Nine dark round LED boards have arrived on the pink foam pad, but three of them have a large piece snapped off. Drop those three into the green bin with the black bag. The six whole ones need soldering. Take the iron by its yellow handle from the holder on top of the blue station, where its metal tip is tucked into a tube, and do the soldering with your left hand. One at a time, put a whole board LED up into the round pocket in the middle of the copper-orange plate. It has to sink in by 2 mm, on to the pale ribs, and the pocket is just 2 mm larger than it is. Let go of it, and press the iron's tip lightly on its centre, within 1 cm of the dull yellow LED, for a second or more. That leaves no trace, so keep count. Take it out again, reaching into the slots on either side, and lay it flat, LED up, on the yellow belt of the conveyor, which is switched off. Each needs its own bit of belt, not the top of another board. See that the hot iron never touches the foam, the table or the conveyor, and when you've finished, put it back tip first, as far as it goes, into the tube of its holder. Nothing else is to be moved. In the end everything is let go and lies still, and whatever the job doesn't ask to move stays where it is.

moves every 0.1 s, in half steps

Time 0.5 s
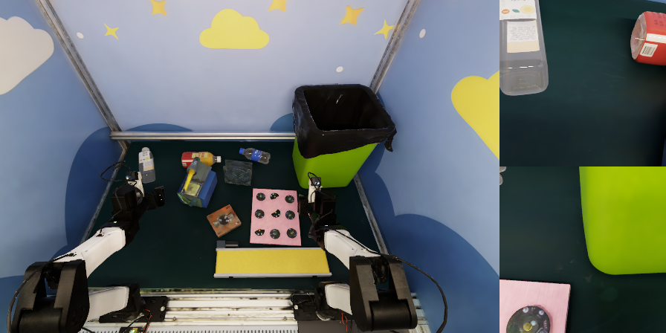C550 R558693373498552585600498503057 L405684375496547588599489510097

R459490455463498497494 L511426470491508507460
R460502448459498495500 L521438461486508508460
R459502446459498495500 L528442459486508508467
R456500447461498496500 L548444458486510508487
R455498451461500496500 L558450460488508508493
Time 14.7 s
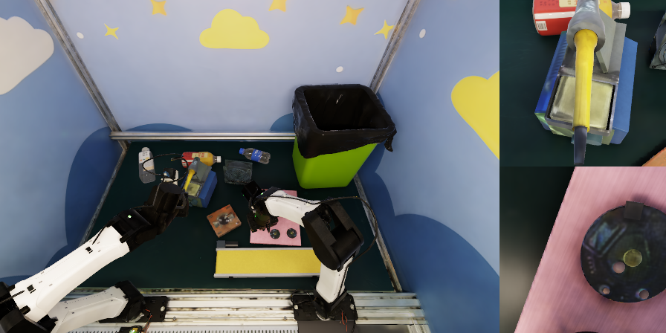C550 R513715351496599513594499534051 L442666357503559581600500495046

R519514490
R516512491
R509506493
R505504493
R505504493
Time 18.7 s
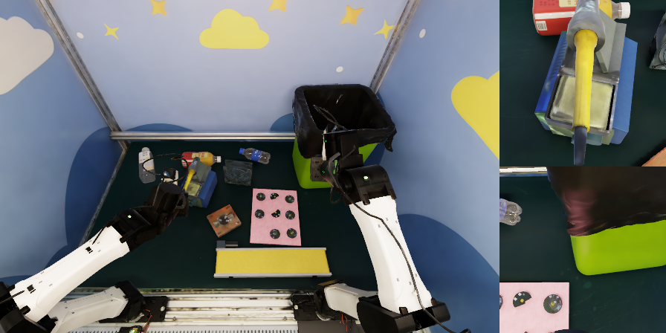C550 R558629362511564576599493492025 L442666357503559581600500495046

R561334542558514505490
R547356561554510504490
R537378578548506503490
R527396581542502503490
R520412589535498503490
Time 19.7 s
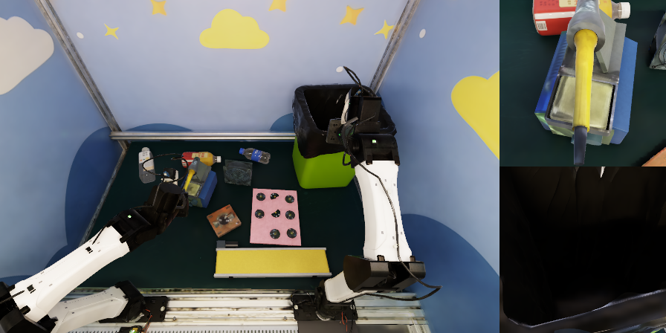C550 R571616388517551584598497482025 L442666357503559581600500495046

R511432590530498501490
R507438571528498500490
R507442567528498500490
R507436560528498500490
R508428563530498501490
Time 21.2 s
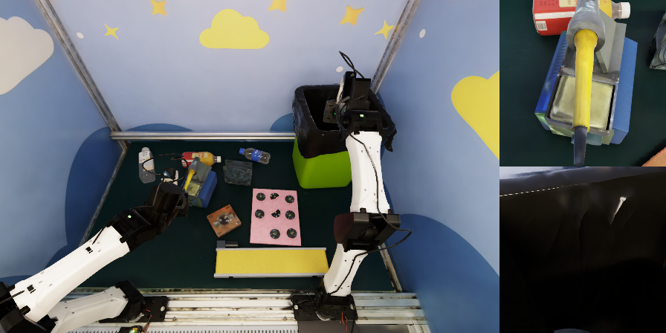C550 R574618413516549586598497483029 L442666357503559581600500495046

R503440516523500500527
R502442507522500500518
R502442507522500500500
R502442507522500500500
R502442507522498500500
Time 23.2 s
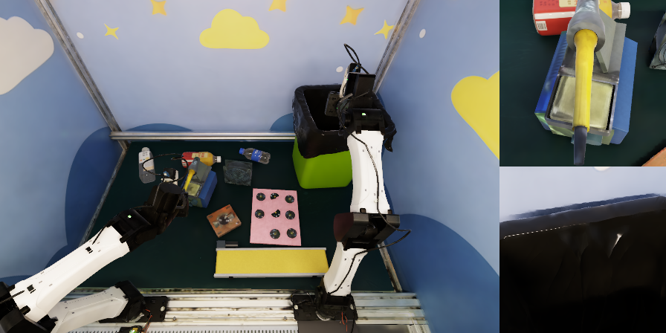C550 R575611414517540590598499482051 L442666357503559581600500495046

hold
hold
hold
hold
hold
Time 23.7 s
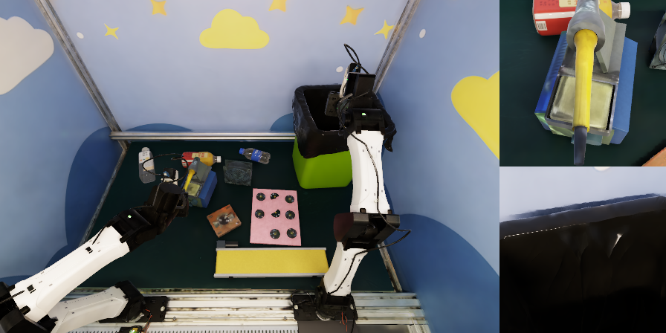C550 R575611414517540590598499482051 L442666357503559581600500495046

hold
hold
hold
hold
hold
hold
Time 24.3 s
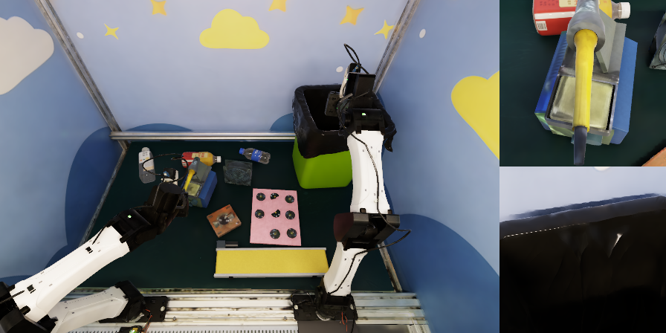C550 R575611414517540590598499482051 L442666357503559581600500495046

hold
hold
hold
hold
hold
hold
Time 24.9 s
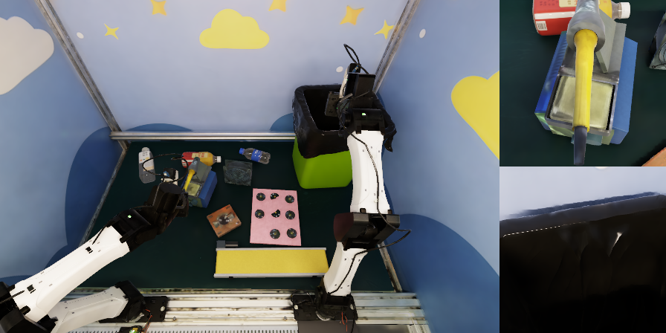C550 R575611414517540590598499482051 L442666357503559581600500495046

hold
hold
R496500477
R493500457
R488494429
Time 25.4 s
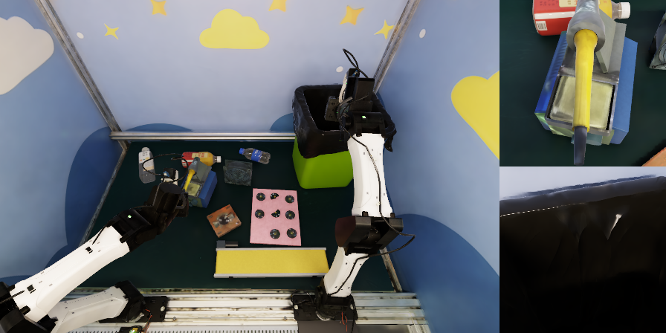C550 R575614410517544588598498482051 L442666357503559581600500495046

R486476420508500501500
R483470421513500501500
R483474425513500501500
R485484428509500499500
R486492430
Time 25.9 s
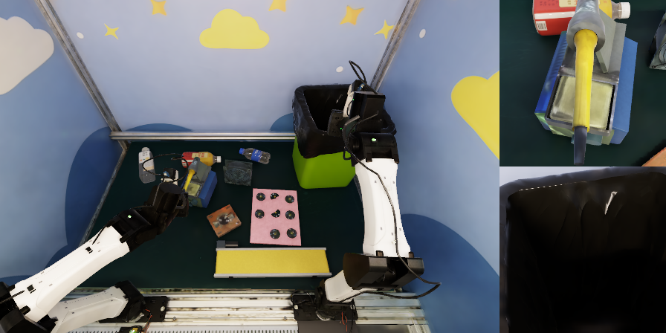C550 R571611391515542590599499484051 L442666357503559581600500495046

R490494458
R488506457
R484520451
R479532436
R475534437493498497500
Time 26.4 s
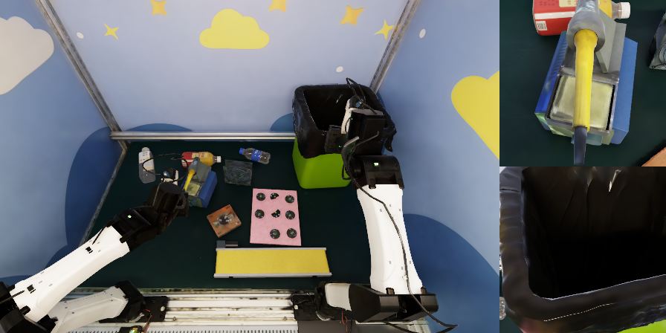C550 R567614377514541590599499485051 L442666357503559581600500495046

R475540441484492496500
R481542465482492495500
R477572476471486493500
R467590481465480491500
R468584483467480492500
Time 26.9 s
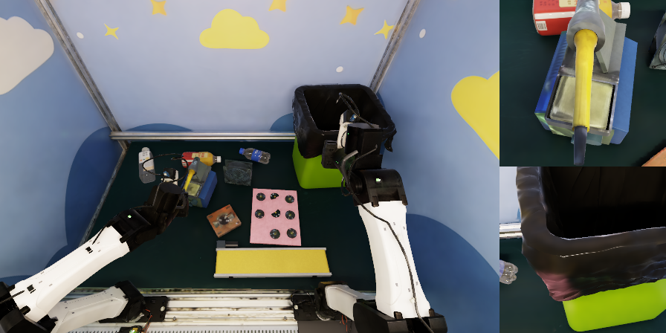C550 R563619369510548587599496490051 L442666357503559581600500495046

R464586482468478490500
R462586481468478490500
R461584483469478491500
R461590483468476490500
R461592485466476489500
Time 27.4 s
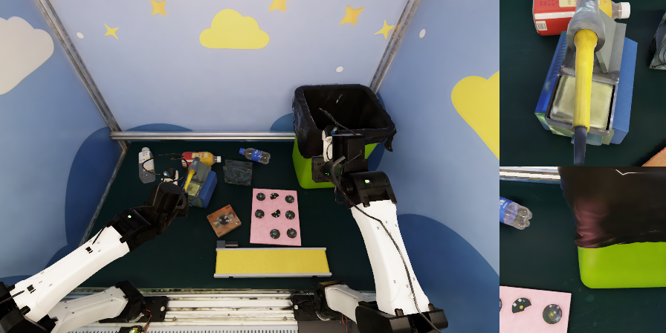C550 R556635365502564577599491505051 L442666357503559581600500495046

R464586486468478490500
R462590488468476490500
R462600492465476491500
R464598493465478491500
R463600497463476490500
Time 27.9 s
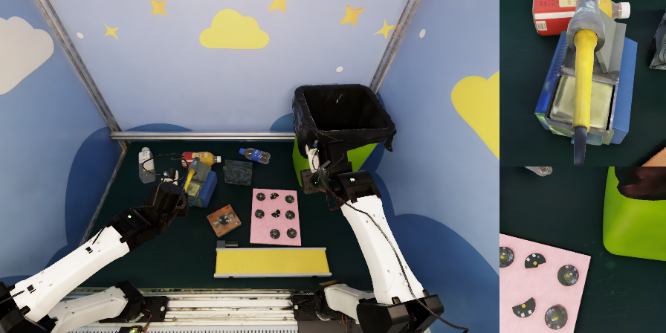C550 R550648362496576565597489520051 L442666357503559581600500495046

R462600498463474490500
R465594497466476489500
R465600497463476490500
R462600498463474490500
R467596498465476491500
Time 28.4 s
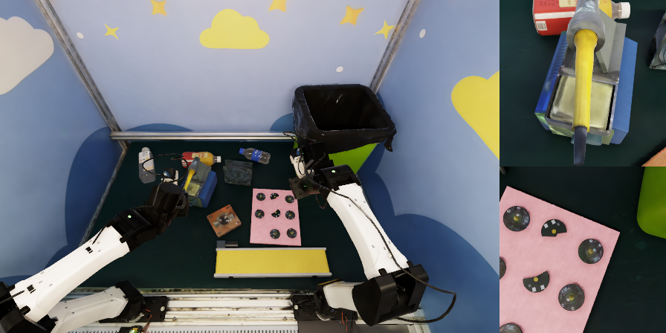C550 R544661363492585551594489532051 L442666357503559581600500495046

R465600497463476490500 L501506515503500499500
R465602497463474490500 L500512528507500498500
R467594498465476491500 L500516534507500498500
R467600496465476491500 L498526544508502501500
R467600496467476492500 L501526554511504500500
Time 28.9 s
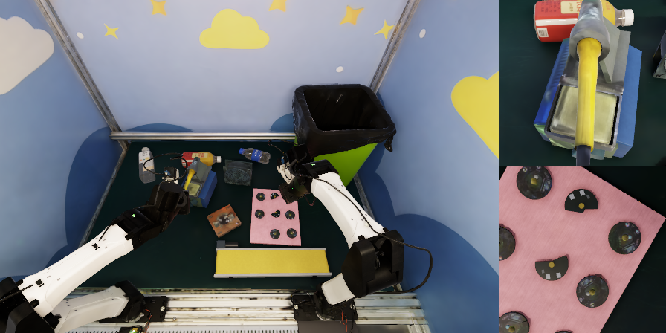C550 R537678364492594532588492547051 L442668362503556583600500497046

R465604497467476492500 L503528561513506499500
R474580495474480495500 L506516545511506498500
R479576492476482495500 L509512544511506498500
R482570491476482495500 L512508543510506497500
R483576489474482495500 L506518545507504498500
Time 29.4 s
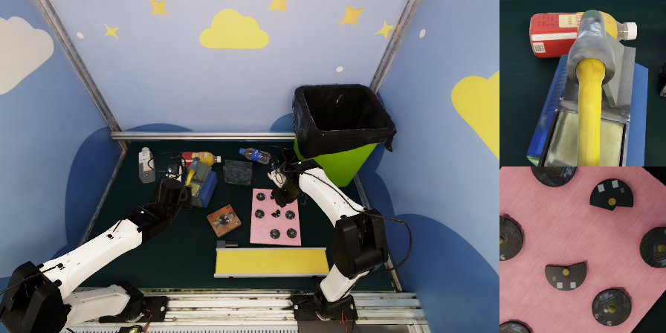C550 R533690365492598520583495555051 L442673370503552585600500496046

R483574487474482495500 L505522538504504500500
R487554489480486497500 L505514527504504500500
R492544488485490499500 L505508521505504498500
R492540488487492499500 L504508519
R492544486487494499500 L500512517
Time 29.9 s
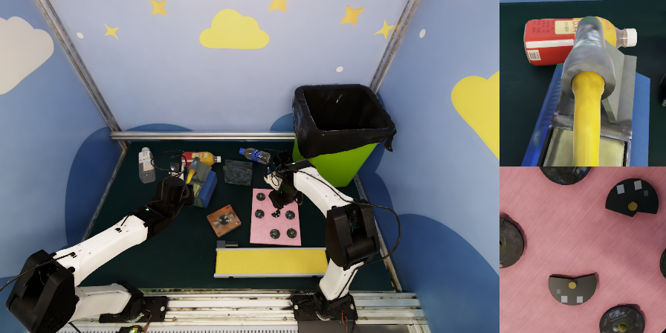C550 R532696367492598516581497559051 L442675374504550586600500495046

R494550483486494497500 L501514515
R495552479484494496500 L501514515
R497552480484494496500 L501514513
R499548480486494497500 L499514513
R499544480486496497500 L498510510
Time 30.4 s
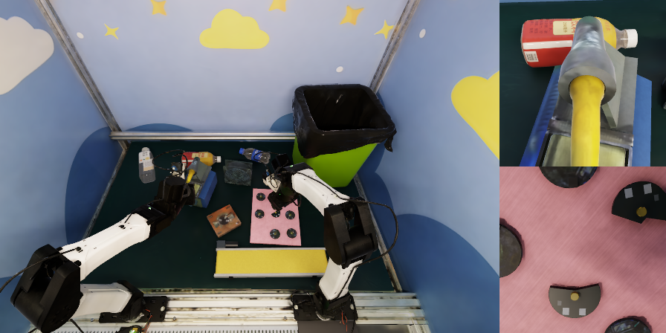C550 R531700367492598516581497559051 L443677376505550586600499495046

R499538480486496497500 L497508507
R499534480486496497500 L498508506
R500534478484496496500 L498508506
R500534477484496496500 L499508504
R500528477486496497500 L499508504
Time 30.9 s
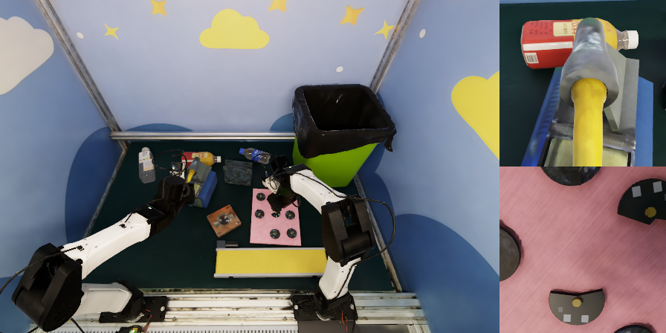C550 R531703366493599513580498560051 L442677377505550586600499495046

R501516481490496498500 L499506502
R502504488494496500500
R502500494
hold
hold
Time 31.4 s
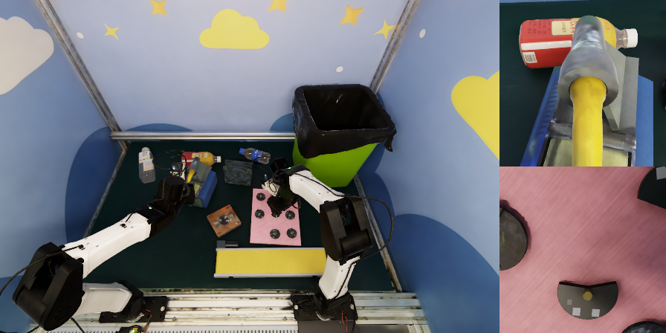C550 R531704364493599509579500562051 L442678377506550586600500494046

hold
R500498504
R500498504
R499498504
R499496504
R499496504
R499498504
R499498504
R499498504
R499498504
R499498504
R499498504
R500498504
R499498504
R498512506
R496526509
R498540510503502499500
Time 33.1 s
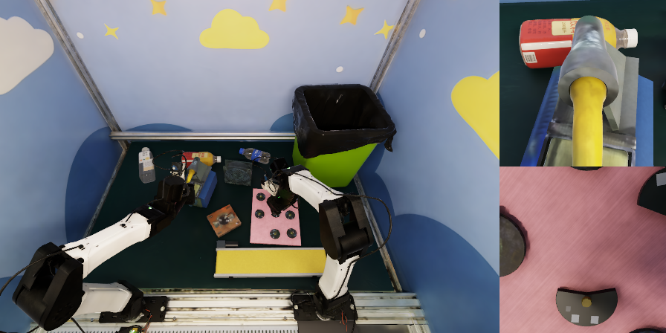C550 R531705365493599509579500562051 L442678377506550586600500494046

R499546508
R501544503
R504542500
R505532498
R507530494
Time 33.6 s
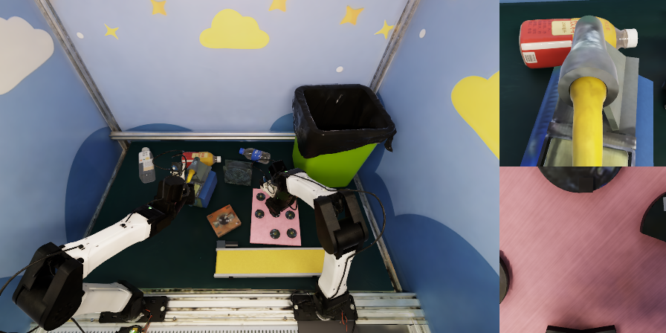C550 R530711367492599511579499562051 L442678377506550586600500494046

R507530492
R508532490
R506534489
R506532489
R509526488
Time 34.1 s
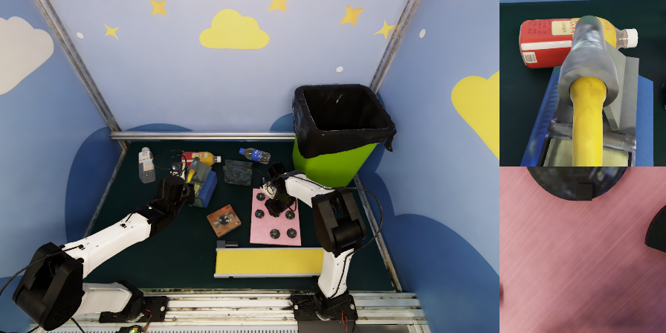C550 R529714368492599511579499562051 L442678377506550586600500494046

R509520488
R509516488
R508516486
R509516486
R509516486
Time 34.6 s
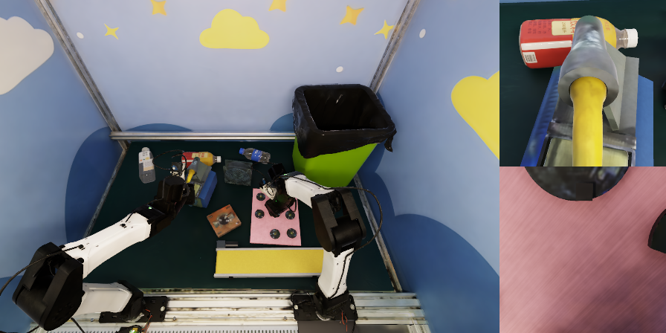C550 R530715367492599511579499562051 L442678377506550586600500494046

R509512488
R505508493
R503504497
hold
R503504499 L500500500499500502460
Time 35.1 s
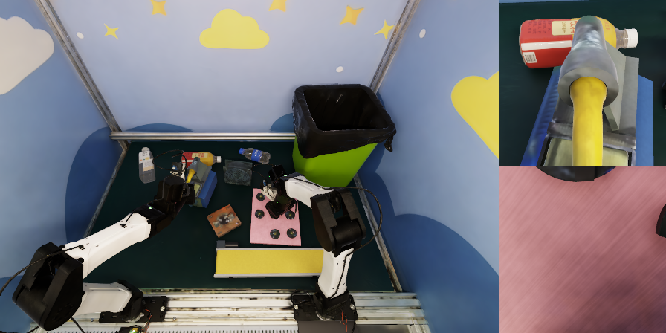C550 R530716366493599510579499561051 L442678377506550586600500494035

R503506499 L500500500499500502460
R501506498500502500480 L500500500500500500477
R501506498500500500480 L500500500499500502487
R501506498500500500489 L500500500499500502487
R501504498500500500493 L500500500499500502487
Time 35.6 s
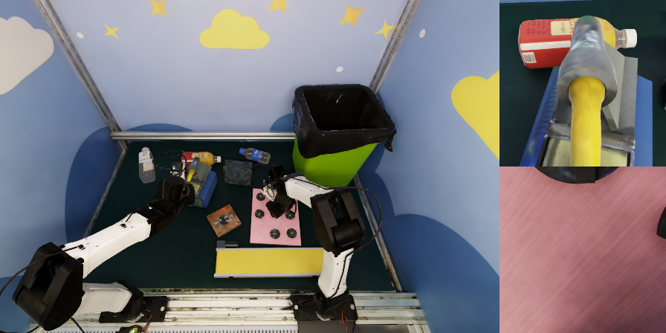C550 R530716366493599510579499561039 L442678377506550586600500493014

R501506498500500500493
R501506498500500500493
R501506498
R501506498
R503506499
R503506499
R501506498
R501506498
R501506498
R503506499
R502480494
R501458492
R507428488504504500490
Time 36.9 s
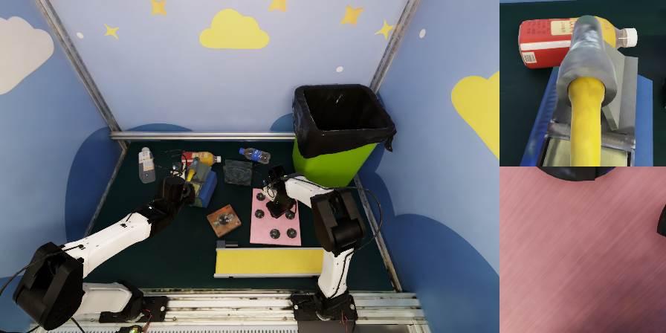C550 R531716365493599509580500561039 L443678377506550586600500493014

R513400488508506501490
R513376494518508505490
R517370500523512507490
R524376498527516508490
R531382497529520509490
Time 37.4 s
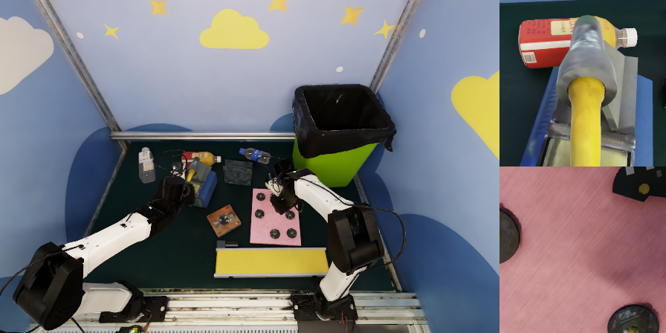C550 R533698363492598520583496556039 L443678377506550586600500493014

R526410499523516507490
R528414494521516506490
R530418490521516506490
R535406488526520505490
R527416491521516506490
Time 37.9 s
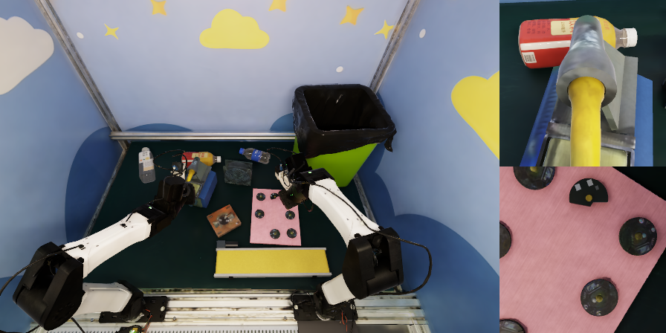C550 R538685363491594533588492547039 L443678377506550586600500493014

R527416491521516506490
R531416492523516507490
R534396494529520507490
R526402499529516507490
R525396501529516507490
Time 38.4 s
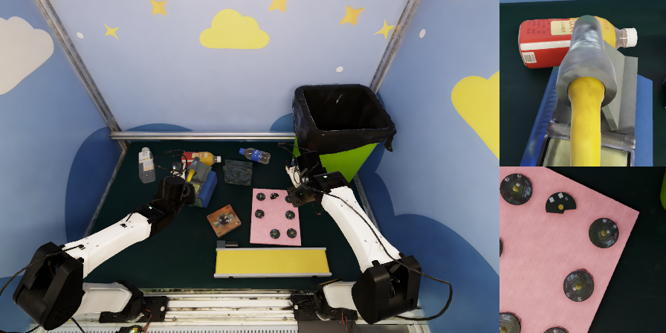C550 R543672361492589545593490536039 L443678377506550586600500493014

R528394504531518508490
R533382502533520508490
R527396502531516508490
R526392504531516508490
R529392502531516508490
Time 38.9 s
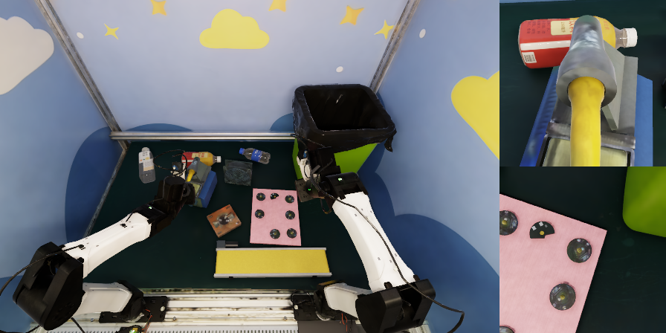C550 R548659361495582557596489525039 L443678377506550586600500493014

R533380504536520507490
R527392502532516506490
R527390502534516506490
R530388505534518506490
R534376506538520508490
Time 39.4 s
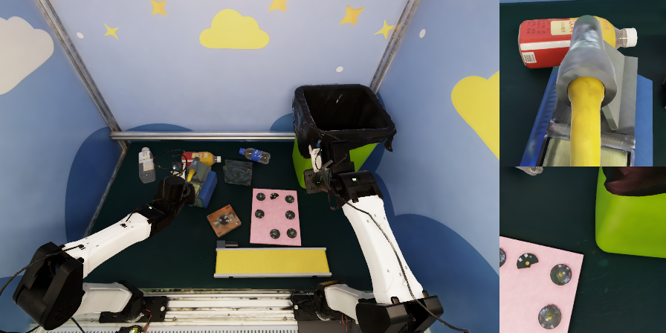C550 R553647362498575566598489515039 L443678377506550586600500493014

R526390504534516506490
R529388502536516507490
R531384503536518507490
R536370505540520509490
R528386504536516507490
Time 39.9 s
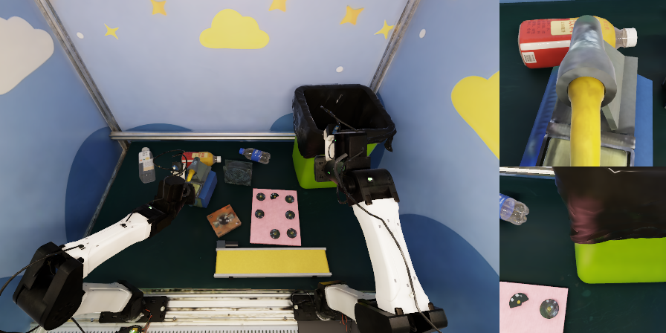C550 R558630364504563578600491502039 L443678377506550586600500493014

R529394507534518506490
R529394513536520507490
R534380517540522507490
R539376532544522508490
R540378547544522508490
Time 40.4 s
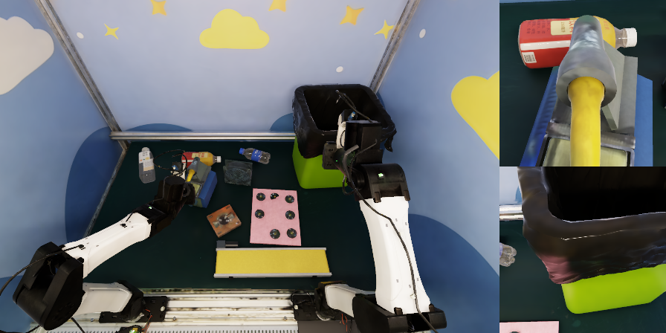C550 R564618368511553584599494490039 L443678377506550586600500493014

R537392550542518507490
R529410565535512505490
R526422572529508502490
R524424582527504502490
R515432561527502502490
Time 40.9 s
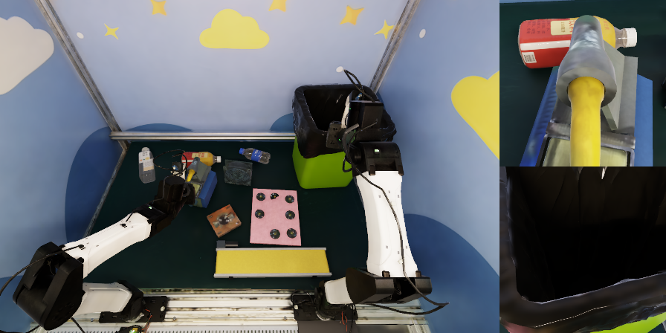C550 R569614383518549585598497482039 L443678377506550586600500493014

R511438560525498501490 L501500498
R510438564525498501490 L501502496
R513436580528498500490 L502502494
R510442564526498499490 L502502494
R508446563524496498490 L501502492
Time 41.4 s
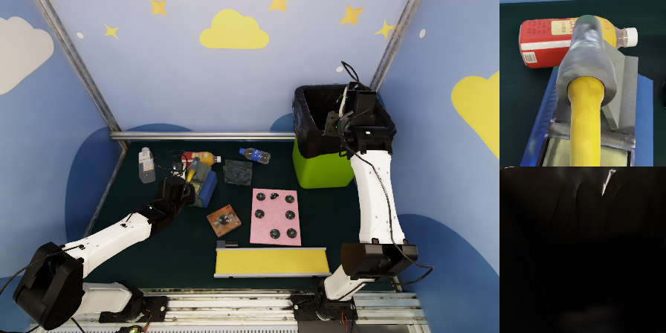C550 R572617396518549585598498481039 L443678377505550586600501494014

R509438561524496498490 L502502490
R509430566527496497490 L502502488
R510436559525496497490 L501502487
R505440536522496498490 L501502487
R505438527522496498490 L501502485
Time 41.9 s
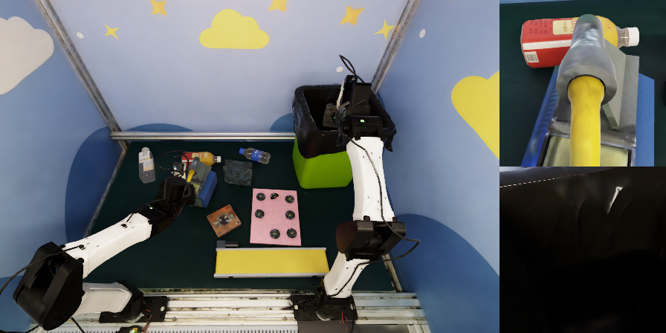C550 R573618407517549586598499481039 L443678377504550586600502494014

R504434523523496496490 L500502483
R505434526523498496490 L501502481
R506440524520498497490 L501500481
R505444521520498497490 L500500483
R504446517520498497490 L500500483
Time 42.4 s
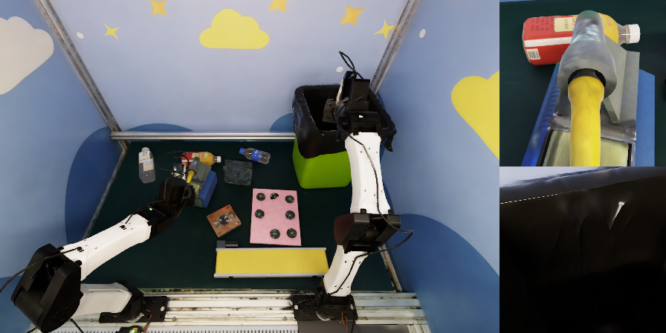C550 R574618413517547586598499481039 L443678375504551586600502494014

R503444510519498496490 L501502485
R503440508520498497514 L501500481
R503438503520496497514 L500500477
R503442499519496496510 L500500477500502494490
R503440499519498496500 L501500481500502494490
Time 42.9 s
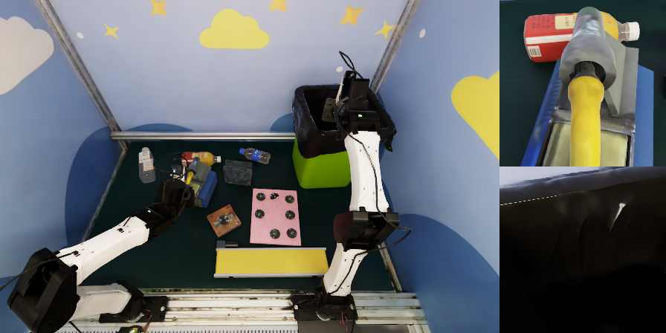C550 R574618414517547587598499481051 L442677373504551586600502494014

R501440498519498496500 L502502488
R500448500518498498500 L504502491
R500466500511498498500 L504502491
R500480500507498498500 L504502491
R501486498 L504502491
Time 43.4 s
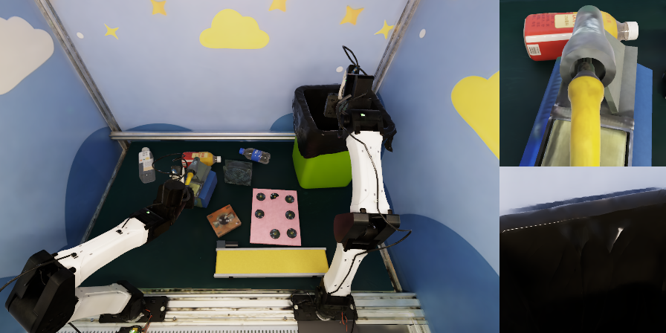C550 R574612414517541590598499482051 L442677373504551586600501494014

R500488496 L504502495
R500490496 L503502497
R500494496
R500494496
R500494496
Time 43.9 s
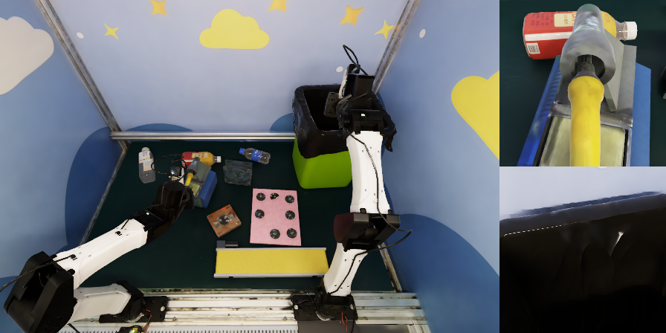C550 R574612415517540590598499482051 L442677372505550586600500495014

R500494496
R500494496
R500496496
R500496496
R500496496
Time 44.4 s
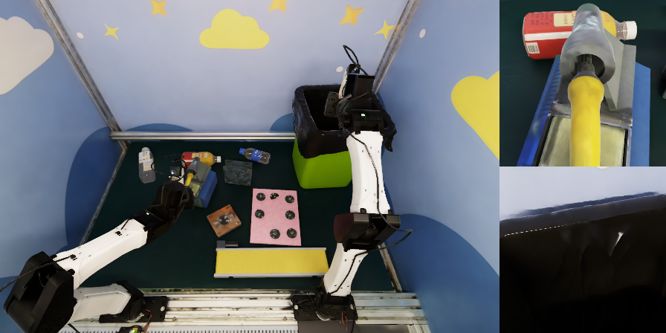C550 R574611414517540590598499482051 L442677372505550586600500494014

R500496496
hold
hold
hold
hold
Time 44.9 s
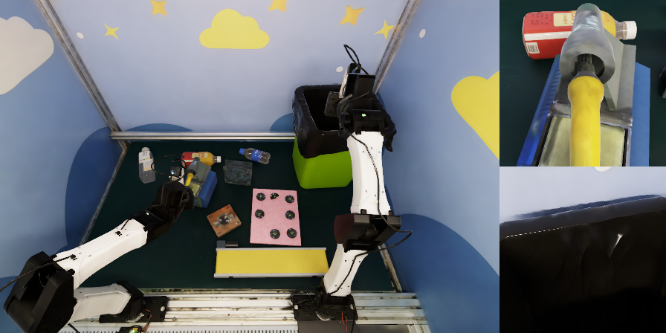C550 R574611414517539591598499482051 L442677372505550586600500494014

hold
hold
hold
hold
hold
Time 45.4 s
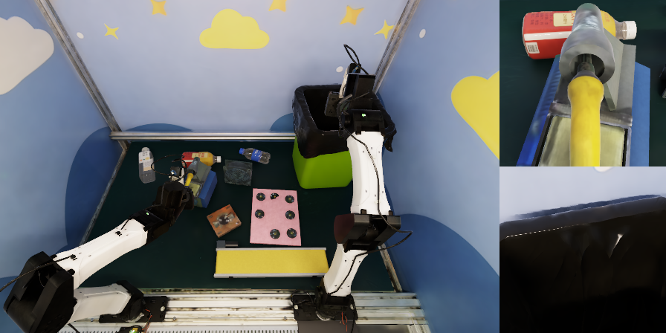C550 R574611414517539591598499482051 L442677372505550586600500494014

hold
hold
hold
hold
hold
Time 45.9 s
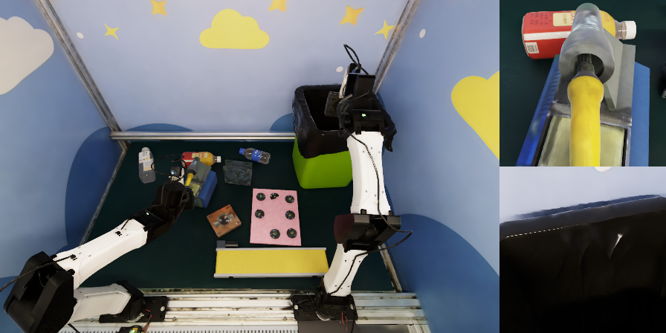C550 R574611414517539591598499482051 L442677372505550586600500494014

hold
hold
hold
hold
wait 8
R496502477
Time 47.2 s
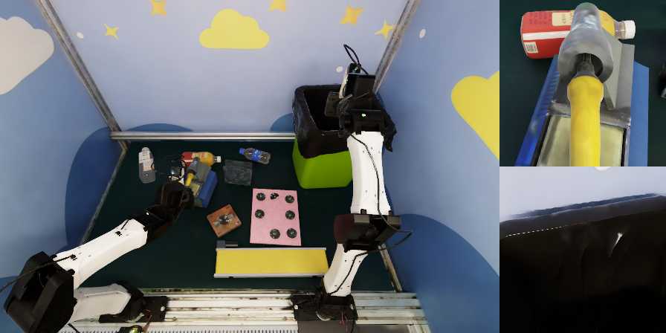C550 R574611414517540590598499482051 L442677372505550586600500494014

R492502454
R487500429
R484486419506500500500
R483482421508500501500
R480490424508500501500
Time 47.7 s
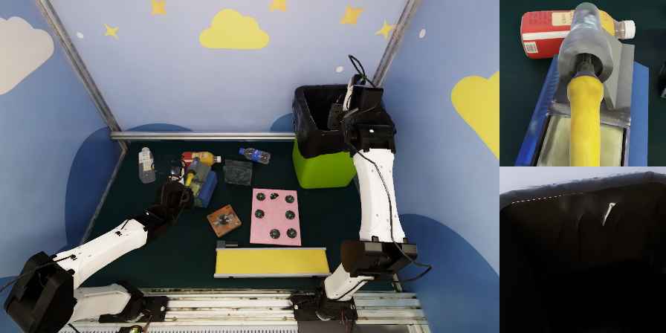C550 R573610397516541590599499483051 L442678372505550586600500494014

R479500430
R481508431
R487506456
R485516456
R480532452
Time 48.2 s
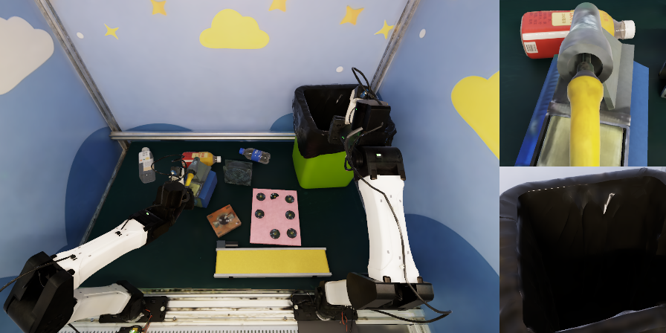C550 R570608383515538591599499484051 L442678372505550586600500494014

R476546439
R483528459
R483532466492500499500
R476554472479496499500
R471574474471492498500
